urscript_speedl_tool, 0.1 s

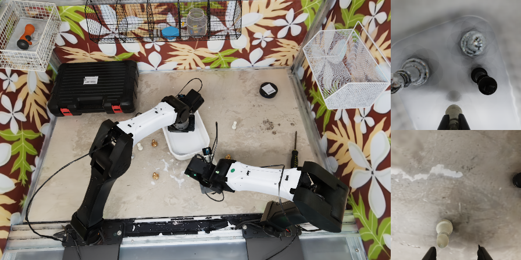R 54 854 273, -3 95 31, 97 -5 23, 39. L -63 852 499, -3 95 31, 100 3 0, 10. Camera 899, -1 87 50, 100 1 0

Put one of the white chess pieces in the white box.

speedl(in_tool([0.000, 0.000, 0.015, 0.02, -0.03, -0.02]), a=5) # right
rq_move(147) # right
speedl(in_tool([-0.006, 0.000, 0.011, 0.00, 0.00, 0.00]), a=5) # left
rq_move(255) # left
